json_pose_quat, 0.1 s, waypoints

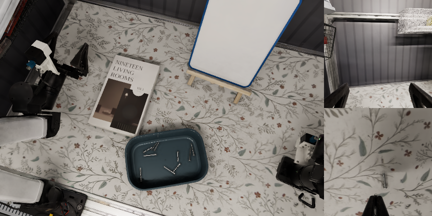R 264 -360 57, 14 -6 -99, -15 -99 4, 4. L 421 339 229, 96 -13 26, -13 -99 -2, 90. Camera 136 -5 750, 31 8 -95, 27 -96 0
{"right": {"position": [0.264, -0.360, 0.057], "rotation": [0.025, 0.994, -0.071, 0.074], "gripper": 0.004}, "left": {"position": [0.421, 0.339, 0.229], "rotation": [0.043, 0.606, -0.048, 0.793], "gripper": 0.090}}

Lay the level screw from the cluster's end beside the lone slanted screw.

{"right": {"position": [0.281, -0.361, 0.045], "rotation": [0.008, 0.994, -0.010, 0.109], "gripper": 0.000}, "left": {"position": [0.421, 0.339, 0.230]}}
